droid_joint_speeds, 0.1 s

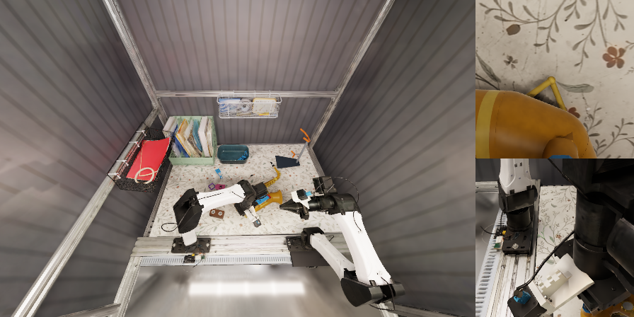R joints 3 44 55 -79 -73 -66, 94 -136 299, 1 96 -28, 100 -2 -2, 0. L joints -63 101 79 -67 -2 87, 148 16 106, 1 -1 -100, -51 86 -1, 27. Camera -125 54 897, 63 0 -77, -1 -100 -1

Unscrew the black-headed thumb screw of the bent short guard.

[0.00, 0.00, 0.00, 0.00, 0.00, 0.00, 1.00, -0.02, 0.01, 0.01, 0.00, 0.00, -0.02, 0.68]
